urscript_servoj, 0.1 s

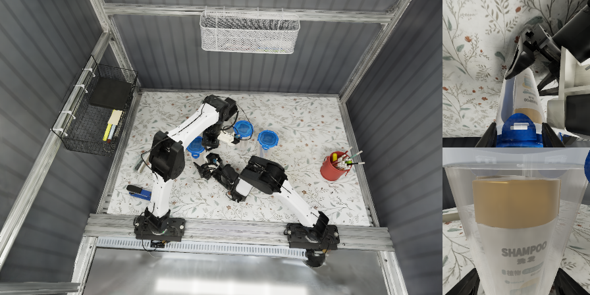R joints 60 145 60 83 11 0, 306 163 39, 66 75 -3, 75 -66 0, 70. L joints -34 118 110 -89 -11 56, 320 125 152, 0 22 -98, -100 2 1, 45. Camera -190 39 1001, 50 3 -86, 5 -100 -1
servoj([1.0486, 2.5287, 1.0555, 1.4496, 0.1977, -0.0081]) # right
rq_move(69) # right
servoj([-0.5936, 2.0634, 1.9174, -1.5534, -0.1843, 0.9805]) # left
rq_move(135) # left

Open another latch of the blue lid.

rq_move(179) # right
servoj([-0.5849, 2.0540, 1.8950, -1.5312, -0.1784, 0.9901]) # left
